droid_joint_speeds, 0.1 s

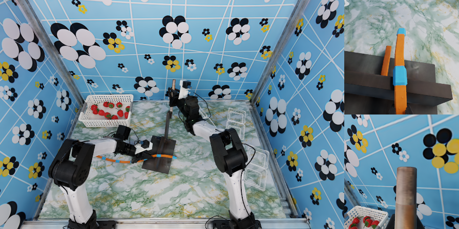R joints 23 128 90 45 -8 23, 594 -33 259, 85 51 11, 51 -78 -36, 16. L joints -15 111 58 -16 58 66, 314 72 61, -6 -86 -51, -100 6 1, 11. Camera -91 -39 909, 62 0 -78, 0 -100 -1

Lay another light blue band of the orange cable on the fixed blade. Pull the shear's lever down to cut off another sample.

[0.20, -0.82, -0.82, -0.02, -0.51, -1.07, 0.98, 0.00, 0.00, 0.00, 0.00, 0.00, 0.00, 0.94]
